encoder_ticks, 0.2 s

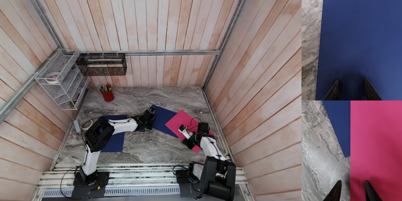R joints -16 65 26 -33 -24 -54, 215 -294 27, 37 32 -87, 67 -74 1, 40. L joints -48 120 76 -11 -13 -18, 365 -48 18, 54 -26 -80, -44 -90 0, 40. Camera -135 -60 890, 64 0 -77, -2 -100 -1
1863,2785,2342,1668,1771,1430,40,1502,3416,2916,1917,1903,1839,40

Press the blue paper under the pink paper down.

1856,2804,2308,1712,1768,1433,40,1501,3425,2899,1944,1899,1836,40
